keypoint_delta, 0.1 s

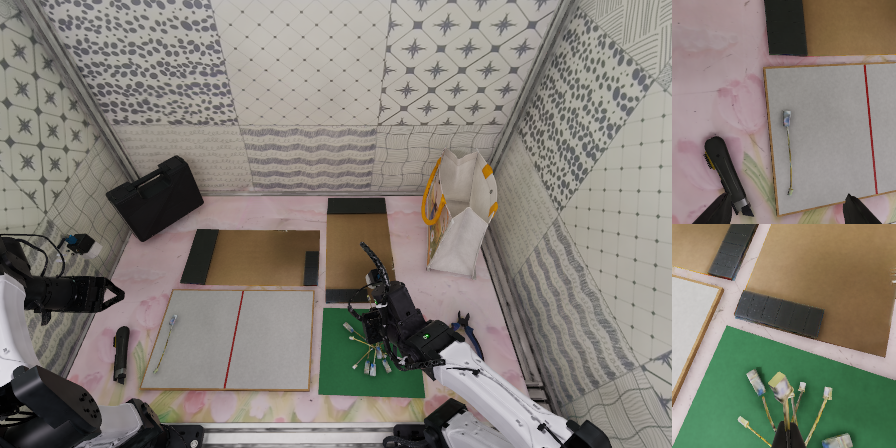R 88 767 358, -26 76 60, 95 9 30, 1. L -479 667 352, 25 87 42, 97 -22 -11, 63. Camera 896, 0 77 63, 100 0 0

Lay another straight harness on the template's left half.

R500498500504498503495498500 L500500500496501501505499500
